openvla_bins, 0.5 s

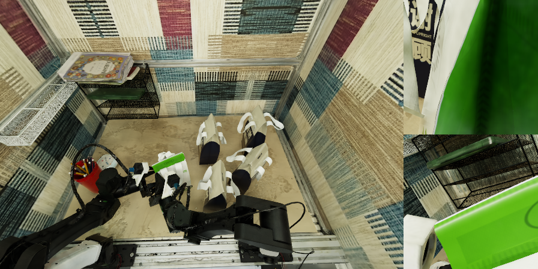R -165 156 609, -48 -74 48, 77 -10 62, 0. L -170 171 679, 89 -24 38, 43 68 -59, 62. Camera 794, -1 -63 -78

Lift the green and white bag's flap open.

137 126 109 128 129 126 0 128 128 128 128 128 128 146
